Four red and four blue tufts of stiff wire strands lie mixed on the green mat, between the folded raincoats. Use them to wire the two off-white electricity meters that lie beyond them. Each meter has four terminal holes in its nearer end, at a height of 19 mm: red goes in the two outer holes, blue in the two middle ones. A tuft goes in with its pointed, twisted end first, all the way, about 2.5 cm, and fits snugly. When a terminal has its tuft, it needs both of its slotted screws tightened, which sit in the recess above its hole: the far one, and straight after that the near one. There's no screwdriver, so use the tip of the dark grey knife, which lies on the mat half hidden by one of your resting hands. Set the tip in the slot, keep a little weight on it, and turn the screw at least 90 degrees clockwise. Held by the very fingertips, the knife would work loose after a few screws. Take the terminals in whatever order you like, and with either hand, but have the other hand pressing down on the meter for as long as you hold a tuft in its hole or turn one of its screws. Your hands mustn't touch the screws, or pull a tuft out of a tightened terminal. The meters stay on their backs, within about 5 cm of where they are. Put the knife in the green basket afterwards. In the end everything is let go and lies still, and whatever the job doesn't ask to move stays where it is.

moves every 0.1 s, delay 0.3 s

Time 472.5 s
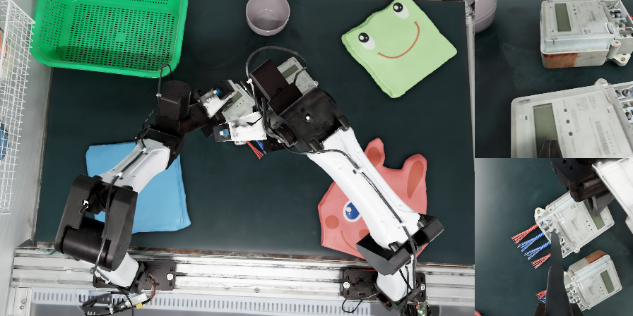C582 R517684295482597519483478596018 L499719317570556544553501415000

R505504493496500497490 L498509495496499502500
R505505492495500497490 L498509495496499502500
R505505492495500497490 L497509495496499502500
R504504495496500498490 L497509495496499502500
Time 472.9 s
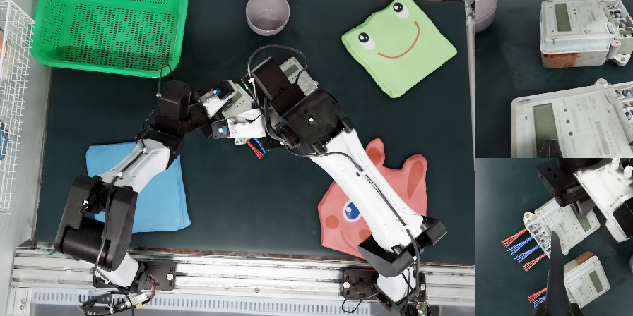C582 R516682297480595522483474595018 L499719317570556544553501415000

R501503497 L497509495496499502500
R500504499 L497509495496499502500
R499505500 L497509495496499502500
R498506500 L497509495496499502500
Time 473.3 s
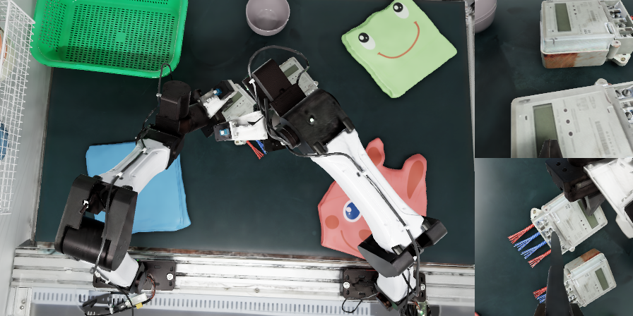C582 R517682295482596520483477596018 L499719317570556544553501415000

R498506500 L497509495496499502500
R498505501 L497509495496499502500
R498504501 L497509495496500502500
R499502501 L497509495496500502500
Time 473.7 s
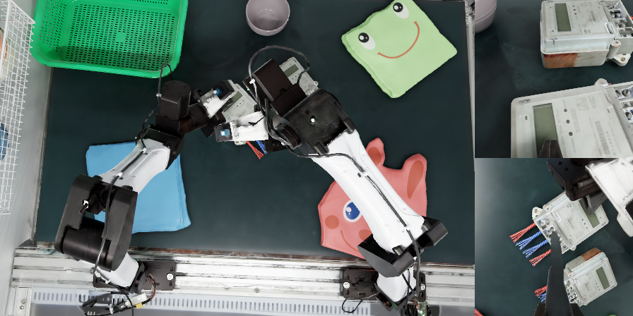C582 R517683295482596519483477596018 L499719317570556544553501415000

L498509495496500502500
L498509495496500502500
L498509495496499502500
R501498501 L498509495496499502500
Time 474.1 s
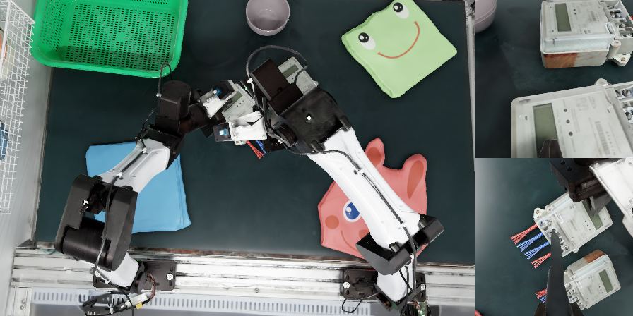C582 R517684295482597518483479596018 L499719317570556544553501415000

R502498501 L498509495496499502500
R502498501 L497509495496499502500
R502498501 L497509495496499502500
R501498500 L497509495496499502500
L497509495496499502500
L497509495496499502500
L497509495496499502500
L497509495496499502500
